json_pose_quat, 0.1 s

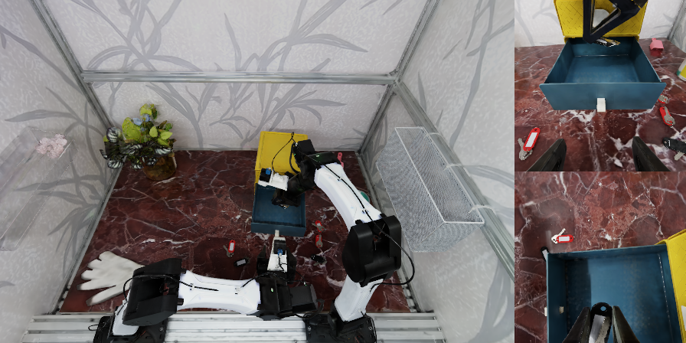R 346 -124 192, 8 54 -84, 98 -17 -2, 23. L 189 -119 146, 93 -7 -35, -8 -100 -1, 65. Camera -108 -49 898, 63 -1 -78, 0 -100 1
{"right": {"position": [0.346, -0.124, 0.192], "rotation": [0.191, -0.737, -0.614, -0.210], "gripper": 0.023}, "left": {"position": [0.189, -0.119, 0.146], "rotation": [0.019, 0.820, -0.037, 0.570], "gripper": 0.065}}

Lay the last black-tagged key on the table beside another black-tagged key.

{"right": {"position": [0.320, -0.152, 0.200], "rotation": [0.183, -0.751, -0.592, -0.230], "gripper": 0.019}, "left": {"gripper": 0.064}}
